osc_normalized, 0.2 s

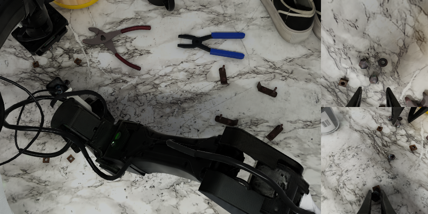R 292 212 29, 55 52 -65, 68 -73 0, 12. L 457 282 32, 10 7 -99, 74 -67 3, 35. Camera -1 9 858, 35 2 -94, 1 -100 -1

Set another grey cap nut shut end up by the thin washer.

[0.045, -0.208, 0.098, 0.300, 0.208, -0.085, 1.00, -0.135, -0.178, 0.094, -0.092, -0.230, -0.244, -0.02]
